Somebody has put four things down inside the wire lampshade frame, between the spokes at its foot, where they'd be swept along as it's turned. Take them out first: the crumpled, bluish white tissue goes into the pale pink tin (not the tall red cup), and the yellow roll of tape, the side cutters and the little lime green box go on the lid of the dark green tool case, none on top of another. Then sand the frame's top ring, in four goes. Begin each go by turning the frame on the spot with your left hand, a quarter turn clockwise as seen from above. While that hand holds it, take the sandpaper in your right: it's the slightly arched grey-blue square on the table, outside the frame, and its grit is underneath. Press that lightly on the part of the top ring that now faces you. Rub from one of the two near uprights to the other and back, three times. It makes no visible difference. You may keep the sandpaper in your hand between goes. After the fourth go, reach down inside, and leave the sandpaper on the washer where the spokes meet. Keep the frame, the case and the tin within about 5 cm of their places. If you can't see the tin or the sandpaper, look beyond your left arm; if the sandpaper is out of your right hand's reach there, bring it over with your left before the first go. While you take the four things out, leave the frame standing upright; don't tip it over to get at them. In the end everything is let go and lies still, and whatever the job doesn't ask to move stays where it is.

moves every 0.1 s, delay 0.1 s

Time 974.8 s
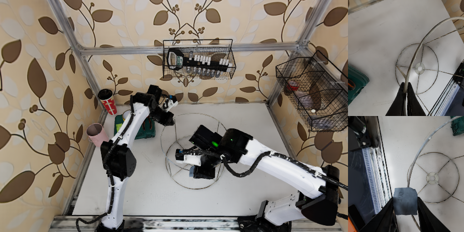C549 R515664322462592504513502599043 L491670388551584516571469436004

R534495490504467505490 L499500506504500502497
R531495495505466507490 L500499505503500501497
R529495498506465508490 L500499504
R527495503507464510490 L501499503
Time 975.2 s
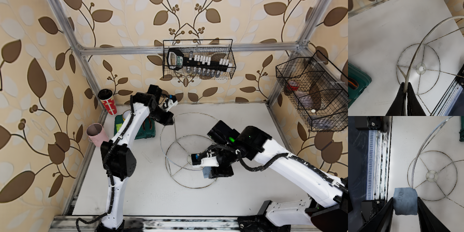C549 R528664322460592497489498599043 L491671389550585518572471436004

R525495507508464511490 L501499502
R521495511508467510490 L501499501
R515496511507471510490
R509497511505476508490
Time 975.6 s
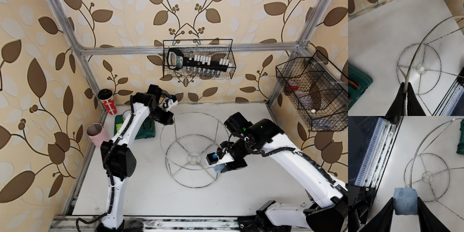C549 R538664328456589493465490593043 L491670390550585519571472436004

R502495508505481508490
R501495508504488506490 L502500499
R501497509503493504490 L502500498
R501498510502497504490 L502500498
